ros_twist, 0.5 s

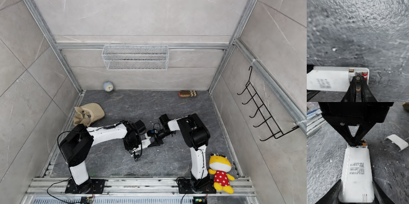R 254 -33 15, -29 81 -50, 94 35 1, 53. L 211 54 30, -3 -5 -100, -35 94 -4, 9. Camera -127 -60 893, 64 -1 -77, 0 -100 1

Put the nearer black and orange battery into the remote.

right_twist: {linear: {x: 0.000, y: 0.001, z: 0.000}, angular: {x: 0.00, y: 0.00, z: 0.00}}
right_gripper: {position: 0.041}
left_twist: {linear: {x: 0.002, y: 0.000, z: 0.001}, angular: {x: 0.00, y: 0.00, z: 0.00}}
left_gripper: {position: 0.024}
